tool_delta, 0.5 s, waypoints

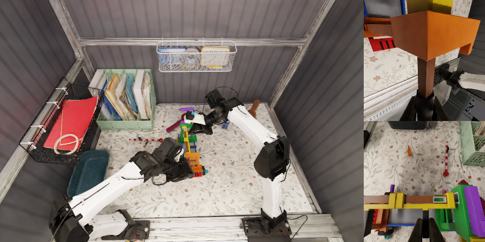R 51 686 485, -71 70 -7, -10 0 99, 7. L 33 696 276, 67 74 7, 74 -67 7, 17. Camera 894, 0 78 63, 100 0 0

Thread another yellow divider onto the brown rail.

R502498502502501498493 L512502499498501499483
